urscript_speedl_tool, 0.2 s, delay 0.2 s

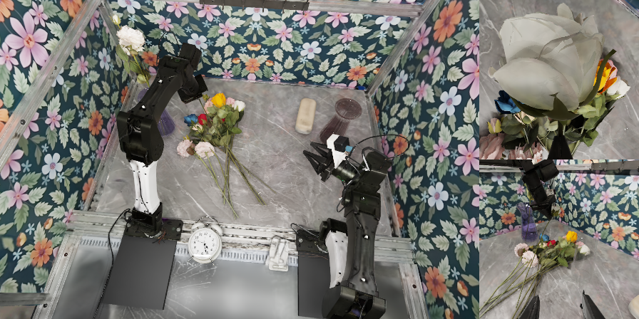R 225 668 384, -73 11 67, 68 0 74, 35. L -153 761 674, 11 92 37, 91 -24 35, 0. Camera 946, 1 89 46, 100 -1 0

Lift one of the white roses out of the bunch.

speedl(in_tool([0.000, 0.000, 0.000, 0.00, 0.00, 0.00]), a=5) # right
rq_move(162) # right
speedl(in_tool([0.000, -0.001, -0.003, 0.01, -0.01, 0.01]), a=5) # left
rq_move(255) # left
